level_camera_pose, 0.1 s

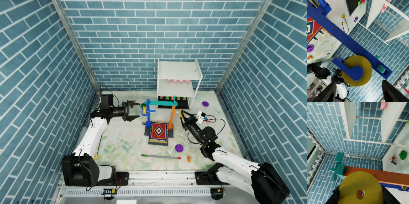R 176 635 423, -53 -13 84, 2 99 16, 55. L -90 613 436, 90 32 31, 5 -76 64, 70. Camera 892, 0 78 63, 100 0 0
R544659356447487584502599516055 L478653359590532531505424564070

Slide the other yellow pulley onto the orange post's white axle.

R542658356447487584502599517014
